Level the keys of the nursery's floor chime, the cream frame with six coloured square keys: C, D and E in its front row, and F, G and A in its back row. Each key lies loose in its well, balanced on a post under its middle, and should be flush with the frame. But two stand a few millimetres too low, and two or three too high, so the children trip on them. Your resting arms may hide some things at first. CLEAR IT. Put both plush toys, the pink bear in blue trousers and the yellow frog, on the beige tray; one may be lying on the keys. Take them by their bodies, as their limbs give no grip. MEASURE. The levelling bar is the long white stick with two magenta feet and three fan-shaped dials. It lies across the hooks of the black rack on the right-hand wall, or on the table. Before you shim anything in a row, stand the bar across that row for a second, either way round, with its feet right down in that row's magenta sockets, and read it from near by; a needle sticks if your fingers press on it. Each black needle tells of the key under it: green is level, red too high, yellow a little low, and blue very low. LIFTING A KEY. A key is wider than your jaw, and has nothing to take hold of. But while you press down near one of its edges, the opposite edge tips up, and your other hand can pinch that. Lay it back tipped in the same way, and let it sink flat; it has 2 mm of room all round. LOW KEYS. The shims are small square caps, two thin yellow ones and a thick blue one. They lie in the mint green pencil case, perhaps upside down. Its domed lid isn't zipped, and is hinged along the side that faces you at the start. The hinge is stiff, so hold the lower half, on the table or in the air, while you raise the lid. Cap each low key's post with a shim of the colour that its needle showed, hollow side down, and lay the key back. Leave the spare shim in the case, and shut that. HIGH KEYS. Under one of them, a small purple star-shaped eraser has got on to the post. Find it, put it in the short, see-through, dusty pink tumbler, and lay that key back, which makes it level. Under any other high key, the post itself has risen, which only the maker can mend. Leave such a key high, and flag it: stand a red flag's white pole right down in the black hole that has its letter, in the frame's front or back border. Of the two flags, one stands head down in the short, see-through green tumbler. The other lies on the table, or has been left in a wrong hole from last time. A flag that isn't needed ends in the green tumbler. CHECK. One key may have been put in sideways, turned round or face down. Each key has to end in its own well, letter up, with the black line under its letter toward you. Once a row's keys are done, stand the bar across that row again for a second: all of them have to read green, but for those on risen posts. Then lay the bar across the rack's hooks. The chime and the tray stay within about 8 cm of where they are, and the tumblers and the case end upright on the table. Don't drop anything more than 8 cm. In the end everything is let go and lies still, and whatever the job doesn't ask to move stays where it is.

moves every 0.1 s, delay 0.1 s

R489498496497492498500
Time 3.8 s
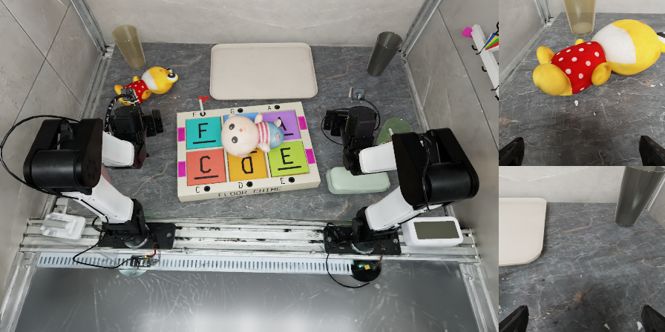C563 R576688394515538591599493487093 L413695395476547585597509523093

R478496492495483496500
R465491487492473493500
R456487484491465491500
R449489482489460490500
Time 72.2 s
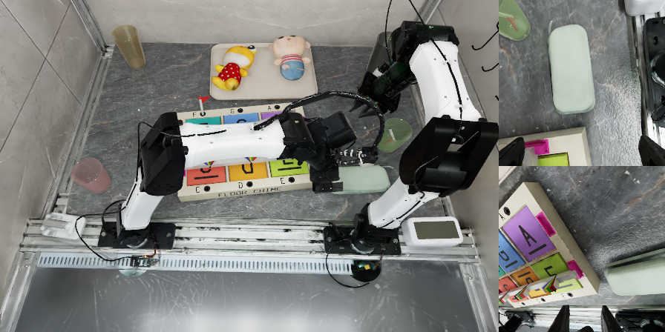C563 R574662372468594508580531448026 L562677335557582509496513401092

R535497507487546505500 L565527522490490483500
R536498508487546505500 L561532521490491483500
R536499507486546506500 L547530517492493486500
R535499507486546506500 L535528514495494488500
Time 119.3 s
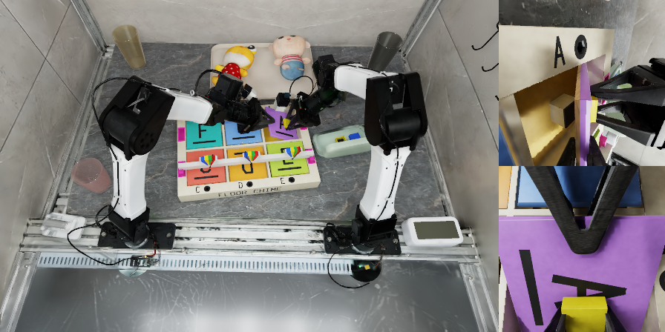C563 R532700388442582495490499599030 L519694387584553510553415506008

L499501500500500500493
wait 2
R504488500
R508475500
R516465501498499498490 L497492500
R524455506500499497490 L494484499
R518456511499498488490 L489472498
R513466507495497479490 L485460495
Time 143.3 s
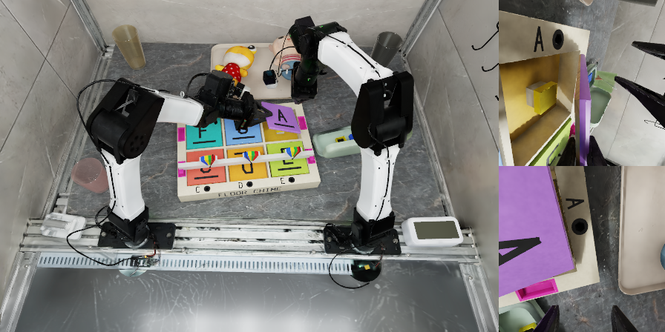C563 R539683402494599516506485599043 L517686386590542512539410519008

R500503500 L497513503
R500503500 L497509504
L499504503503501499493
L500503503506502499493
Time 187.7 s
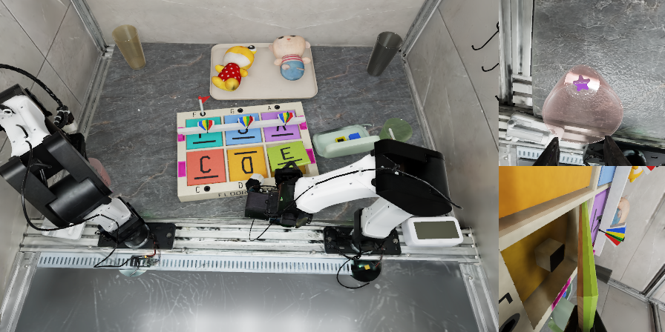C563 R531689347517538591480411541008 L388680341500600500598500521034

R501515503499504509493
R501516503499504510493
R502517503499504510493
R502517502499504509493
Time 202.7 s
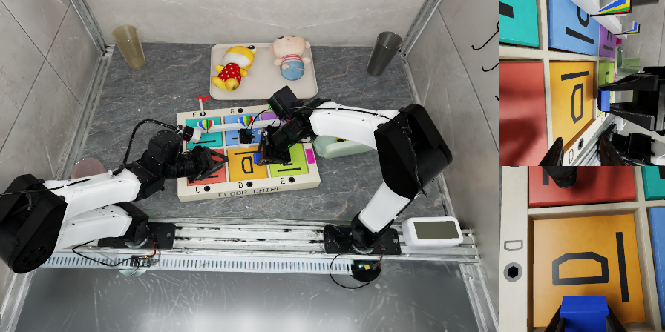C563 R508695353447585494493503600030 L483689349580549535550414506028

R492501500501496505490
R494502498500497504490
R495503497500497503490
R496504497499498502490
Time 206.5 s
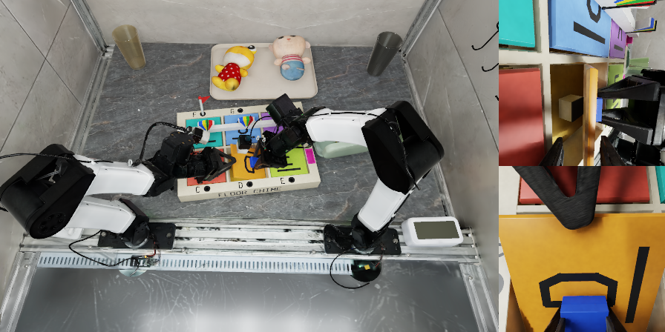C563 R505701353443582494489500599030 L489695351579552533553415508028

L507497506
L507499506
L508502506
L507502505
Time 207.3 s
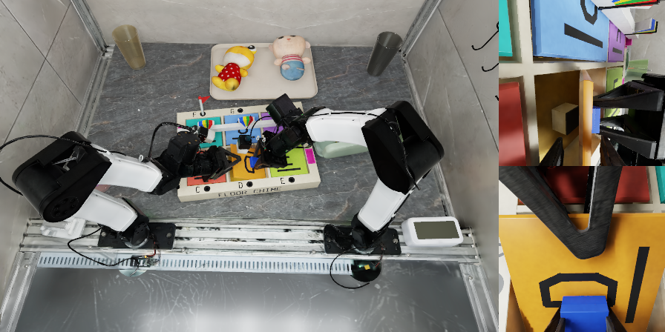C563 R505701353443582494489500599030 L492695353579550534551414506028

hold
hold
hold
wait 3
L500500500500501500472
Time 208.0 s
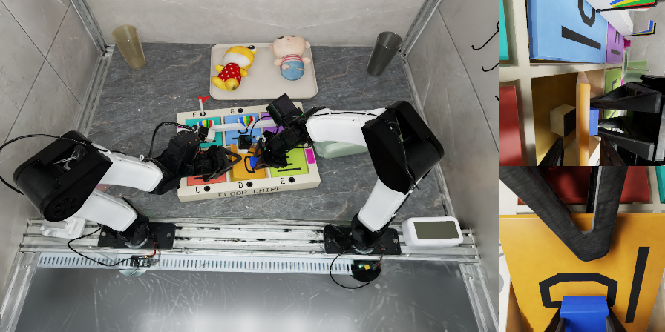C563 R505701353443582494489500599030 L492695353579550535551414507028

L500501500500501500472
L499501500500500501490
L499500500500500500493
L500500500500500500493
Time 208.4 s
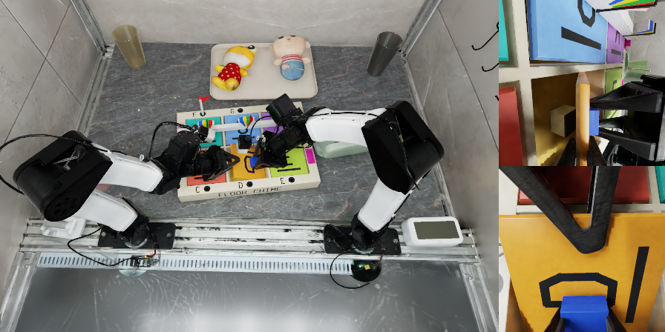C563 R505701353443582494490500599030 L492695353579550535552415506008

L500500500500500500493
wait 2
R502488501
R505476501
R514467502500499499490 L497492500
R521458503500499498490 L494484499
R520457503497498490490 L488472498
R516462499493496482490 L484464498
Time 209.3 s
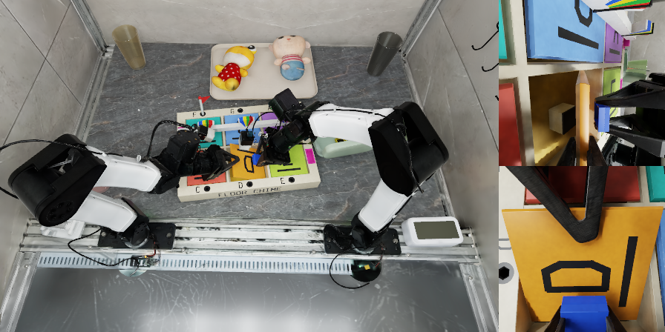C563 R508696355445583493490502600030 L492693353579550535551414506008

R511475494493496483490 L473469499
R514492487492497487490 L464478500498501503493
R506508481490497484490 L450494500496503504493
R492511487491497481490 L443504498495505504493
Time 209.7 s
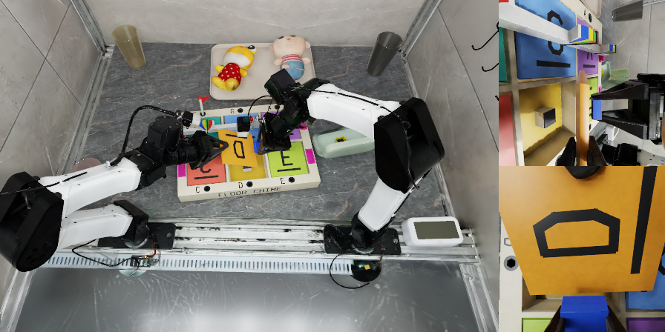C563 R509689358455589491490505599030 L483680357579546541549413505008

R478512493493497481490 L440507498495507503493
R477511496495499482490 L444504494497510501493
R490509496494501485490 L457500491499513499493
R500508495493501488490 L467499490500513498493
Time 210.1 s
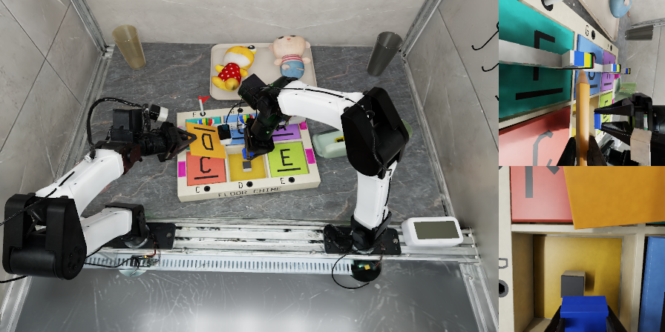C563 R499696357471594484486512598030 L458681364575552542552415512008

R508507494492501491490 L485499488501512498493
R510505492492501493490 L497498487502509498493
R509500494494501496490 L504498487502507498493
R506494495496501497490 L505497489501505498493
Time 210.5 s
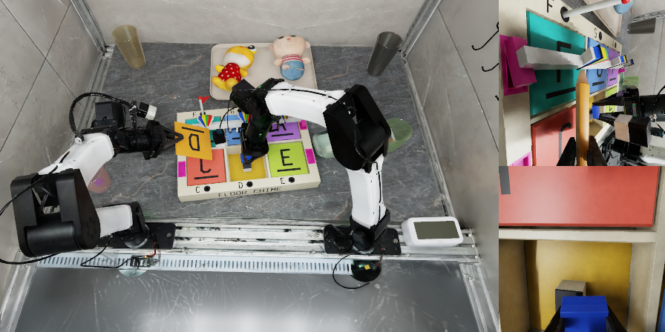C563 R499701357477595479487518597030 L453682363577552537553416508008

R505491495496500498490 L504496491500504497493
R505491495496500498490 L504496492500503497493
R505491495497500498490 L503496494500502497493
R505491495497500498490 L502496496
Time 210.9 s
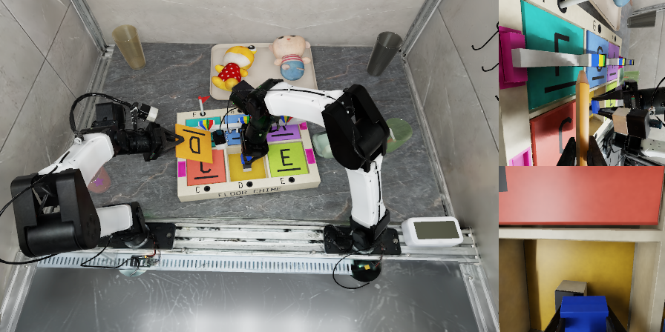C563 R499701357477595479488519597030 L454682362578551535553415506008

R505492495497500499490 L501498498
R504493496
R503495496
R501496498
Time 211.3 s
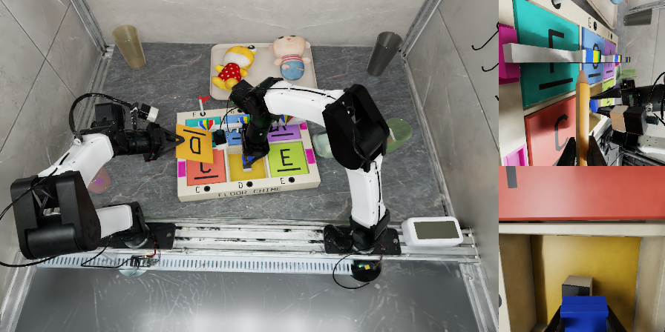C563 R501700355479595476488522597030 L454681361579550534551414506008

R499496500
R499496501
R499496502
R499497502
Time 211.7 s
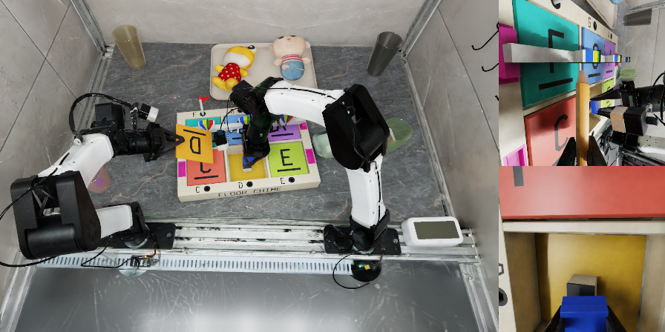C563 R501700355479595475488523597030 L454681361579550534551414506008

R499497502
R499497501
R499497501
R499497501
R499497501
R499498501
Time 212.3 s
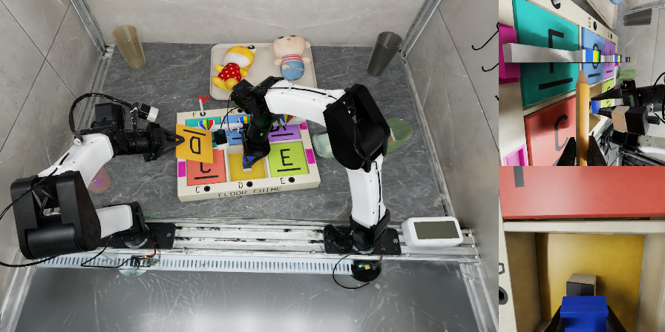C563 R501699355478595476488522597030 L454681361579550534551414506008

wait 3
R500503500500500499490
R501506500499500498490
R502509500
R502512500498500497490
R502512500498500497490
R503512499498500497490
R503512499498500497490
R503512499498500497490
R503512499498500497490
R503512499497500497490
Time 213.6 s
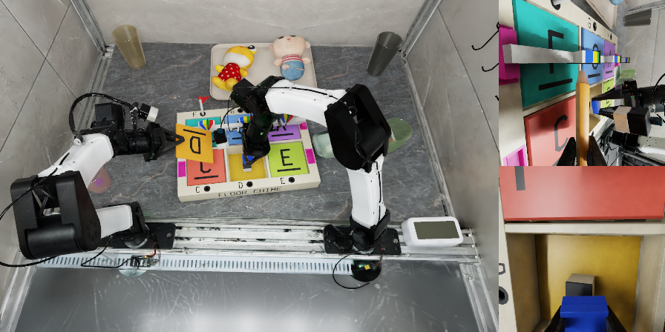C563 R500699355478595476488522597030 L454681361579550535551414506008

R503511499498500497490
R503510499498500497490
R501505499
hold
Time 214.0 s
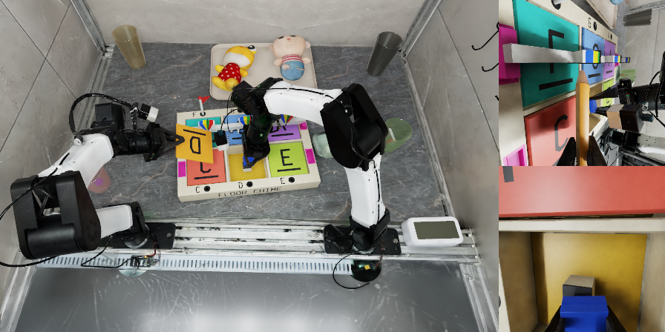C563 R501702355480594474489524596030 L454681361579550535551414506008

hold
hold
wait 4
R499500496500498499490
R496500492
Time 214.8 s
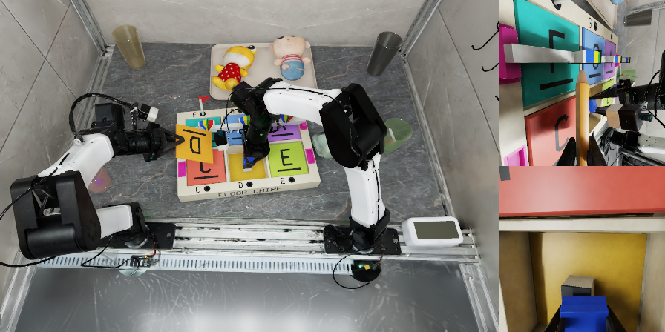C563 R501702355480595474489524596031 L454681361579550535552415506008

R493500490500496500490
R492500487500496500490
R493500489500496500490
R495502492
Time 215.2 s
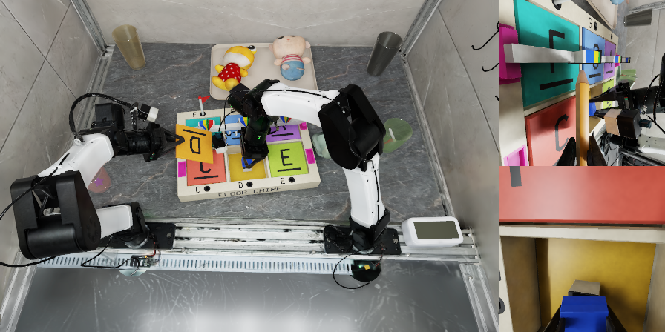C563 R500702353482595474486524596031 L454681361579550535552415506008

R495503492499498500490
R496505492501498498490
R496507492502498496490
R497508493505499494490
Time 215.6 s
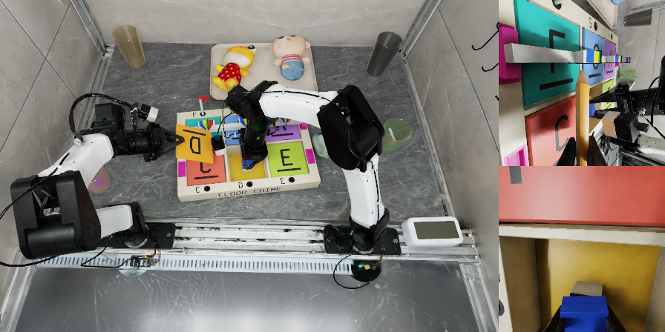C563 R500703353485596476485522597031 L454681361579550535552415506008

R497508493508500493490
R497507494511501491490
R498508495513501490490
R499508497515502489490
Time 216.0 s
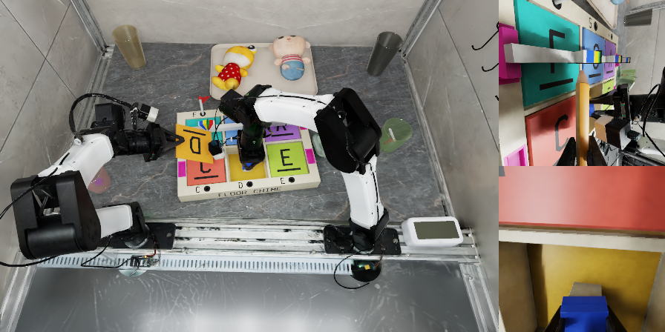C563 R500703353494599486487513598031 L454681361579550535552415506008

R500507498515502489490
R500506498511502493490
R500506498506502496490
R500505498502502499490
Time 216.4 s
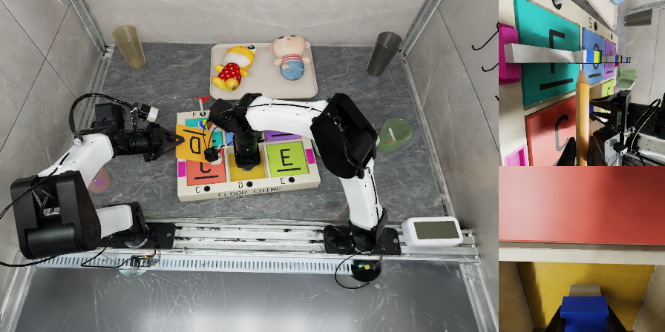C563 R500704353504600498487502599030 L454681361579550535552415506008

R500505498
R500505498
R500505498
R500505498
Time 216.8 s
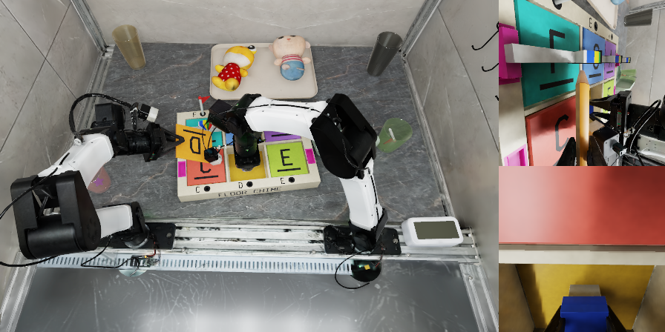C563 R500704353504600498488502599031 L454681361579550535552415506008

R501505498
R501505498
R501505498
R501505498
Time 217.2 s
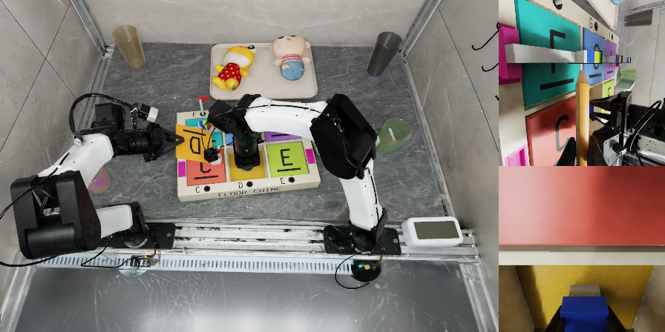C563 R500704353504600499489502599031 L454681361579550535552415506008

R501505498
R501505498
R501505497500500500520
R501505498500500500520
R501505498500500500518
R501501498 L501497500
R501500498 L501496500
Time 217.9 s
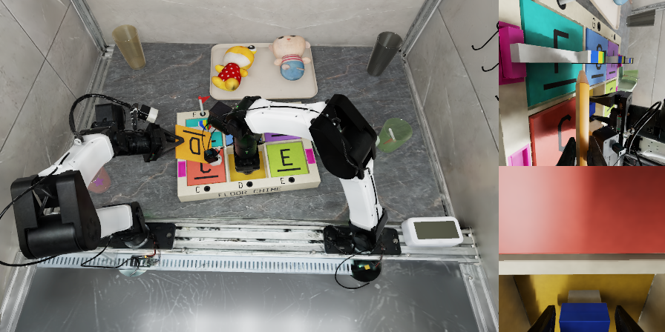C563 R500705353503600500489501599049 L453682361578552535553415507008

R501500498 L502496500
R501493499500500500500 L502496500
R500485500501500501500 L502496500
R501470502499505503500 L502496500
R502454504498510504500 L502497500
R502442509495522509500 L501497500
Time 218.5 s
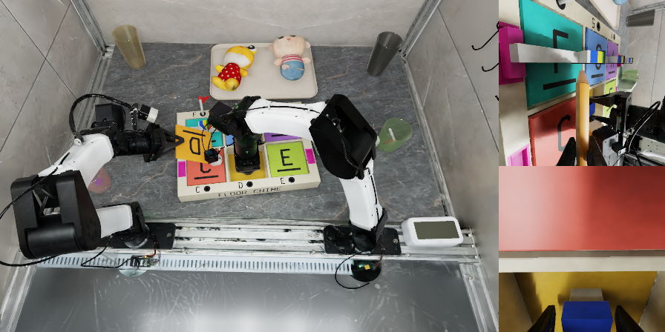C563 R500703352505600498492503600049 L454681361579550534551414507008

R501436513493532513500
R506435516491539515500 L507491493507500508493
R508437515490542515500 L514483486515499514493
R506439511489543515500 L522476479523498523493
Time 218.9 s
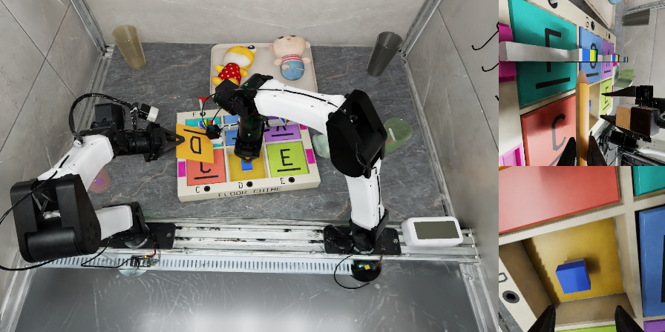C563 R501689358493599492524509597049 L457677359579549537554416498008

R504439509488543515500 L523478479525495527493
R503438510489543516500 L519485490526490530493
R503437511489544517500 L513490502526485531493
R504436511489544517500 L507491516529480532493
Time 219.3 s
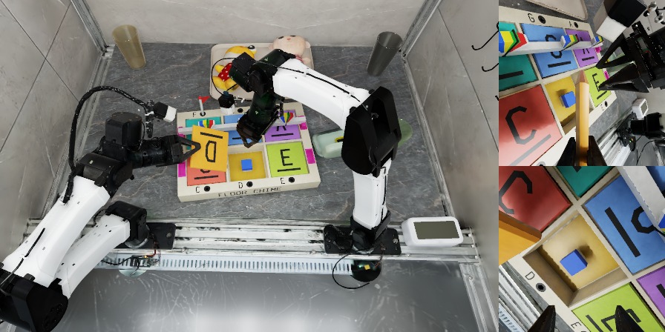C563 R503678361480597488556521580049 L469667347574551543566432468008

R503435512490544517500 L503481526536478531493
R503435513490544517500 L503468535542478529493
R503435513490544517500 L505461538545479527493
R504435513490544518500 L506459540547480526493
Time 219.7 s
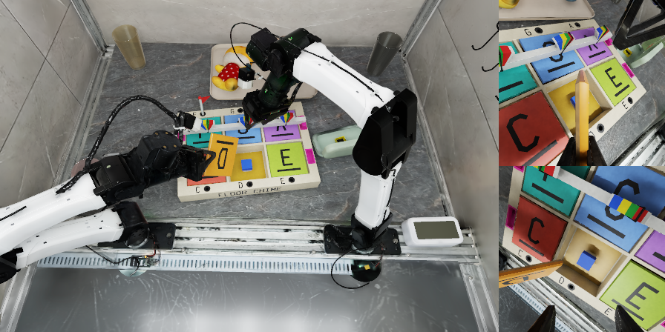C563 R504663365463593492583537541049 L479667344555557561583470453008

R505434514491544518500 L508457538548483525493
R505434514491544518500 L509456538548485524493
R505434515492544518500 L512455536547487524493
R498452513494536515500 L513456540546489523493
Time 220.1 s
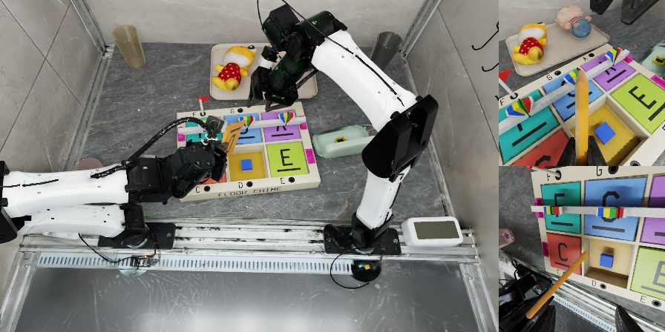C563 R505650370451587502587549499049 L487663352539540583586515452008

R492469512496528513500 L514463541545490524493
R491479511499518510500 L509471540539490521493
R495482510502511508500 L504472537535491518493
R497482507504506507500 L496469525526491508493
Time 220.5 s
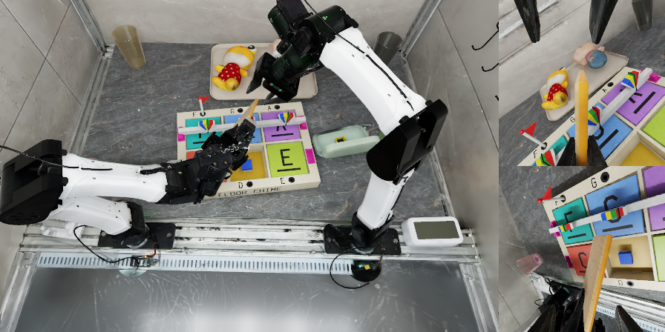C563 R504646372447585507581553476049 L495662362533518593577552463008

R499482506505503506500 L491470514518492501493
R499482504506501505500 L488476506511493497493
R500481504506501505500 L487486504506492497493
R500482503506500505500 L487493504503492499493
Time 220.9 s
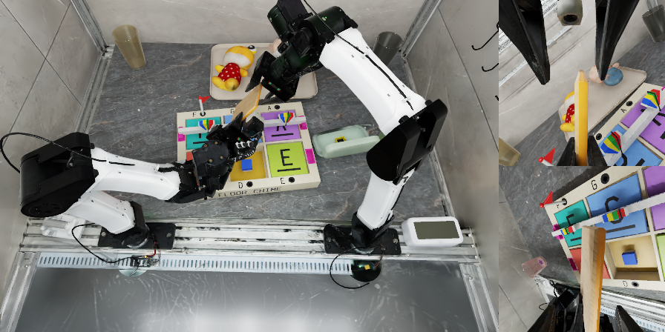C563 R504646373446584509580554474049 L497655365533505594576558470008

R500484502505500504500 L486497504502492499493
R499490501503500503500 L488498503502494499493
R499496501 L491500502501495499493
R499499502 L495500501
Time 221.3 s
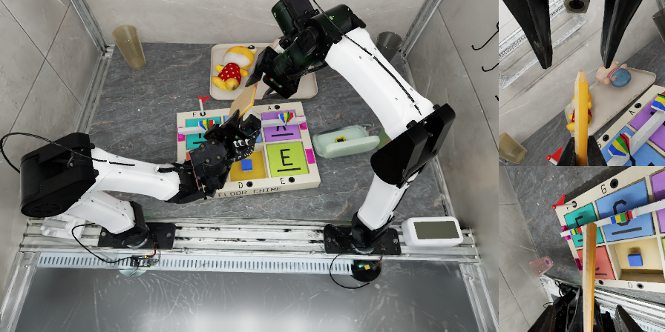C563 R504642373443581513578558476049 L494654366527503596578558476008

hold
hold
L502502500
R500502501 L503502500
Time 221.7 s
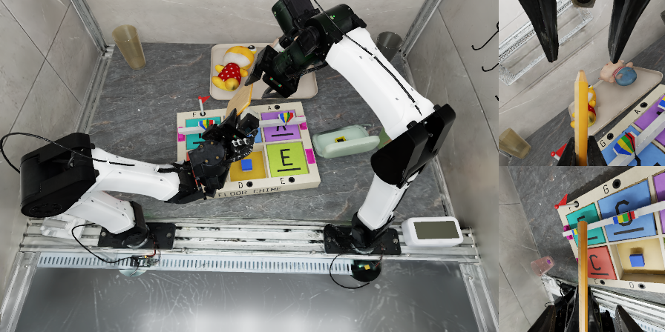C563 R504641373443581513578559477049 L493654366525503597579557478008

R500503501 L503501500
R500503501 L502500500
R500503501
R500503501
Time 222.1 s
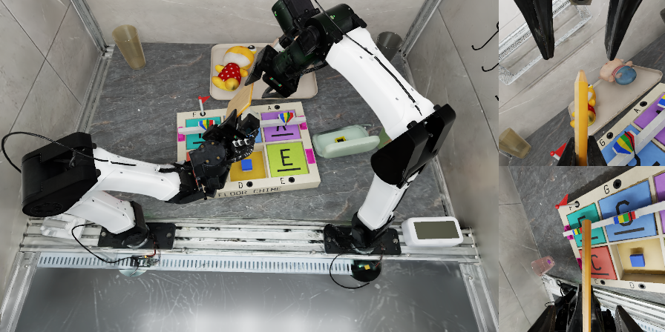C563 R504641373443581513578559477049 L493654366525503597579558478008

R500503501
R497507501
R494511502
R492515502
R491520502499499498500
R491522502
R490521502
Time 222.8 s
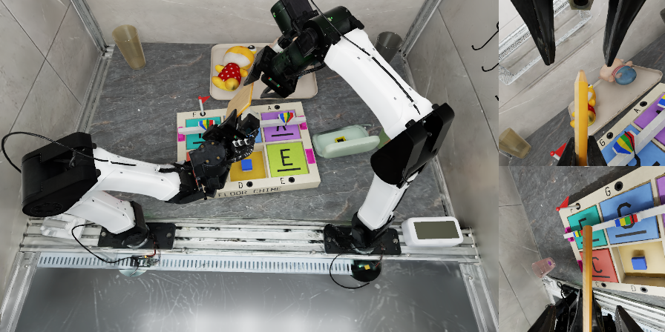C563 R502643375442581513577559477049 L493654366525503597579558478008

R491519501
R492518501
R493518501
R493519501
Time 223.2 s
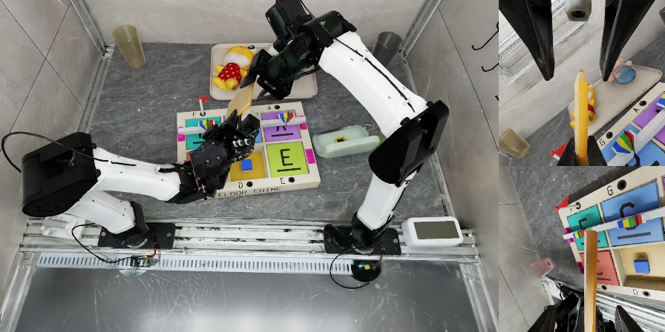C563 R500646375442580513577560478049 L493655366526503597578558477008

R494518501
R495515500
R497513500
R498512499
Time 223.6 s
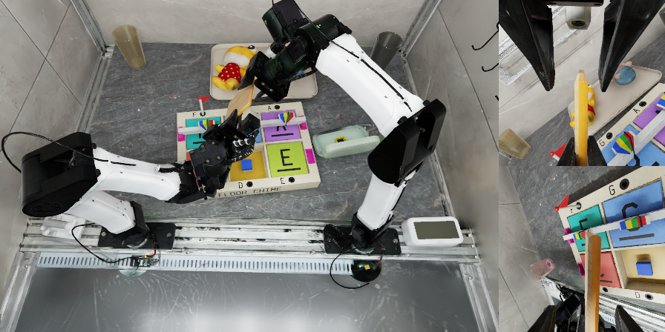C563 R499647375441580513577560478049 L493654366526503597578558477008

R499513499498500497500
R499513499498500497500
R499511499
R500507499
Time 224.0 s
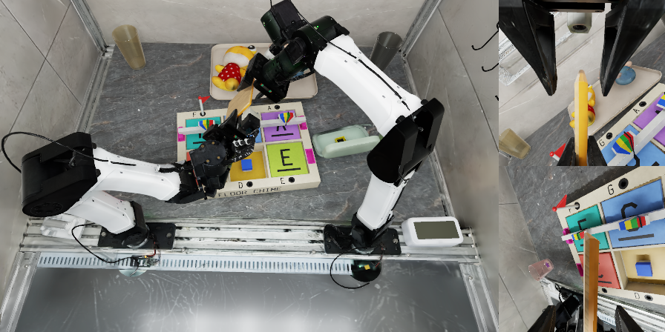C563 R499650375443581511578558477049 L493654366526503597578558477008

R500502499
hold
hold
hold
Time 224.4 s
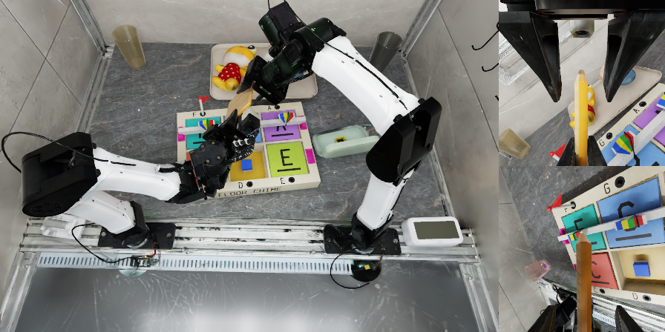C563 R499650375444582511578557477049 L493654366526503597578558477008

R500499500500500500460
R500499500500500500460
R500499500500500501470
R500499500500500501490
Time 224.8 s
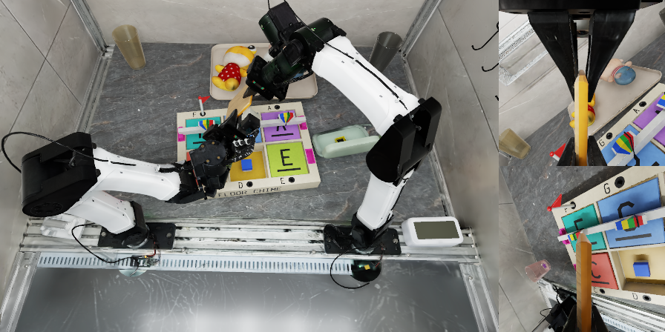C563 R499650375444582511578557477008 L493654366526503597579558477008

R500499500500500500493
R500500500500500500493
R500499500500500500493
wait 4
L500499500500500500522
L500500500500500500522
L500500500500500500517
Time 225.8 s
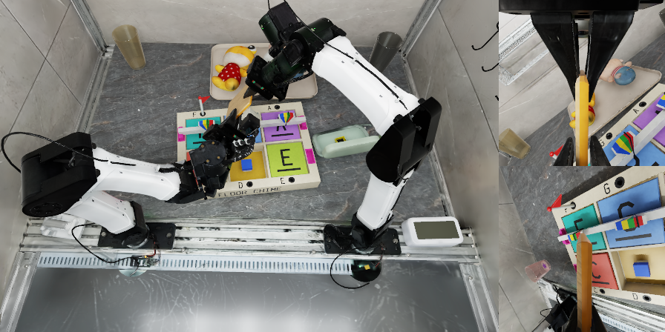C563 R499650375444582511579557477008 L493653366526503597579557477028

L500503500
L500504500
L500504500
L497504489
L495504479
L479503483494506503500
L464505491488511506500
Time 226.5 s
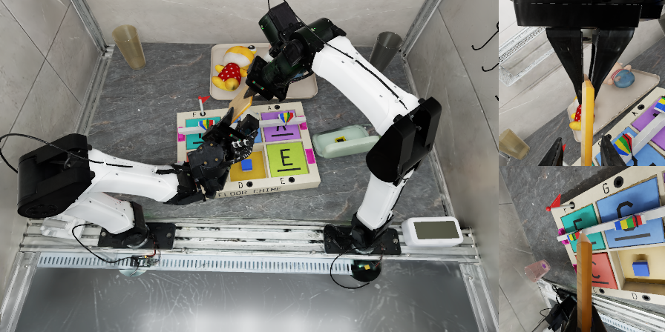C563 R499650375444582511579557476008 L493652362528502596579556475029

L449508512480518509500
L448520525473526513500
R501504496507494496493 L460541528466535519500
R502508492513488491493 L476550521461544519500
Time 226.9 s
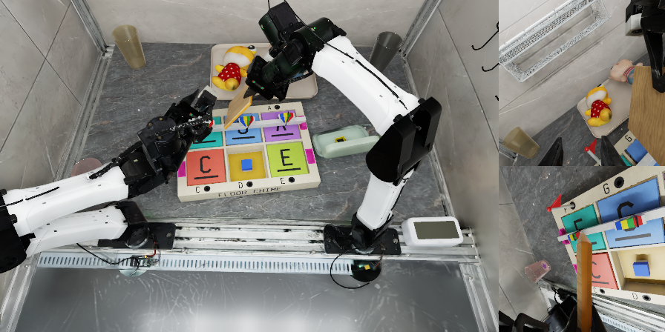C563 R499650375444582512579557477008 L467642375533512594578553466029

R503514487520480485493 L488556515458550516500
R505517483526475480493 L489555512457552512500
R508515484530473479493 L490550511458551507500
R511510486533472479493 L496545506461550503500
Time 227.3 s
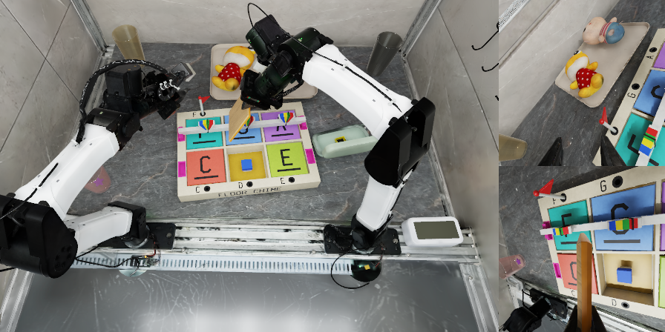C563 R497657370455588513589545500008 L456654389550548572555547431029

R512505489535472480493 L503546499464548501500
R511505492536472480493 L503545498465544500500
R510506493536471479493 L501543493468536500500
R509507494536471479493 L500539487470530500500
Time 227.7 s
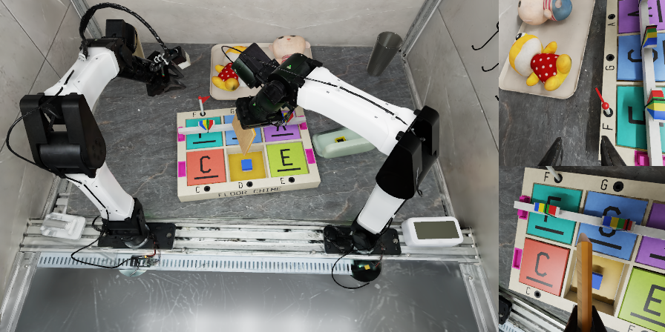C563 R499664361471592527589516542008 L452669404566572524514520403029

R509506496536472479493 L503523475478520499500
R508504496536472480493 L505510473484513497500
R507502497536472480493 L505503471487507496500
R506502497536473481493 L505501478490504496500
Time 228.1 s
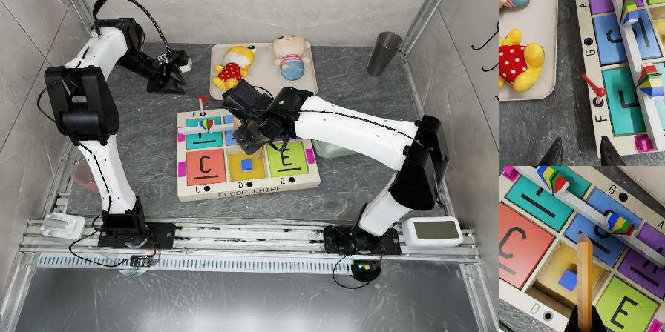C563 R501670355480587544570481568008 L452674402566575505498508400029

R506501497536473481493 L505502484491502496500
R505501496536473481493 L505503486492501496500
R504499496536473482493 L504503488493501497500
R503498496535474482493 L503504491494501498500
